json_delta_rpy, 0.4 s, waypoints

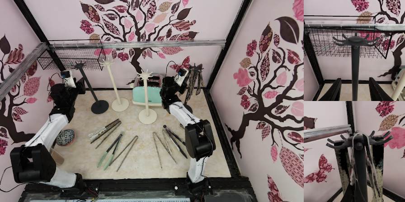R 503 -302 342, 64 -77 4, -76 -64 -12, 2. L 501 326 354, 100 0 -1, 0 -100 0, 45. Camera -108 -95 883, 64 0 -77, -2 -100 -2

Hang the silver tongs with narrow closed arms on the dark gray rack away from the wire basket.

{"right": {"position": {"x": -0.5, "y": 0.0, "z": -4.6}, "grip": 0.22}, "left": {"position": {"x": 58.6, "y": -0.3, "z": -2.2}, "rotation": {"roll": -0.1, "pitch": -0.1, "yaw": -0.2}}}
